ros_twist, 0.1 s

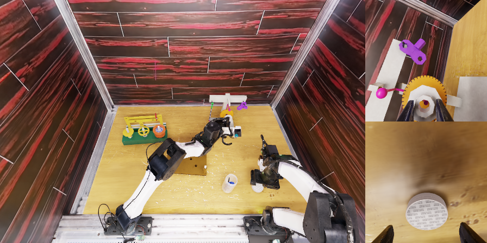R 166 -307 42, 0 1 -100, -19 -98 -1, 75. L 473 -181 159, 76 -65 -8, -31 -25 -92, 22. Camera -124 62 885, 63 0 -77, 0 -100 -1

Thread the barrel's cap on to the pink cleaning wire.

right_twist: {linear: {x: 0.000, y: 0.000, z: 0.000}, angular: {x: 0.00, y: 0.00, z: 0.00}}
right_gripper: {position: 0.074}
left_twist: {linear: {x: 0.014, y: -0.001, z: -0.006}, angular: {x: 0.00, y: 0.00, z: 0.00}}
left_gripper: {position: 0.000}
